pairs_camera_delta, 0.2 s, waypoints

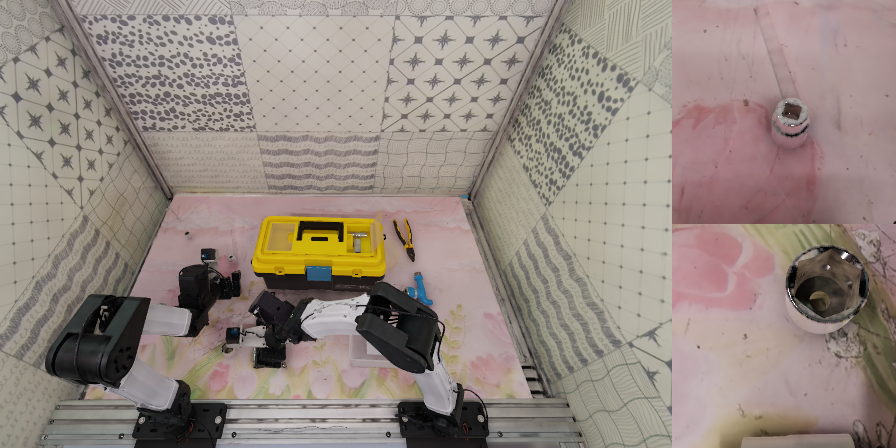R -203 332 834, -58 58 57, -13 -75 65, 70. L -339 153 957, 1 -30 96, 100 -2 -1, 92. Camera 873, 0 -65 -76

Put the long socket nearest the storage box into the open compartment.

R: position x=-2 y=+2 z=+5 rotation rx=+0.3 ry=+0.1 rz=+0.1 grip=+1 | L: position x=+0 y=+0 z=+0
